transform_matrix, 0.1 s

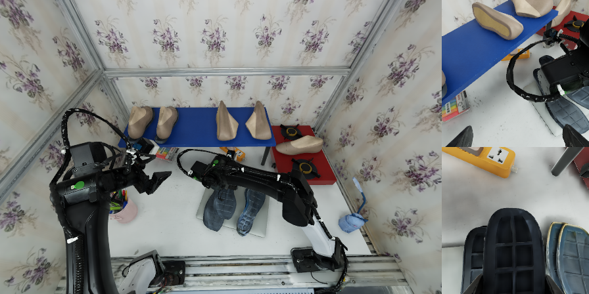R 313 1 117, 50 -38 -78, -42 -89 16, 52. L 252 245 327, 60 -63 -49, -75 -65 -9, 82. Camera -74 83 789, 64 -6 -76, -8 -100 1
right matrix: 0.756 -0.420 0.502 0.313 -0.246 -0.893 -0.376 0.001 0.606 0.160 -0.779 0.117; gripper: 0.052
left matrix: 0.266 -0.753 0.602 0.252 -0.422 -0.653 -0.629 0.245 0.867 -0.087 -0.491 0.327; gripper: 0.082

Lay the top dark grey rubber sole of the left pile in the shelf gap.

right matrix: 0.914 -0.058 0.401 0.308 -0.008 -0.992 -0.126 -0.011 0.405 0.112 -0.907 0.151; gripper: 0.011
left matrix: 0.111 -0.826 0.552 0.238 -0.500 -0.527 -0.687 0.220 0.859 -0.200 -0.472 0.342; gripper: 0.081
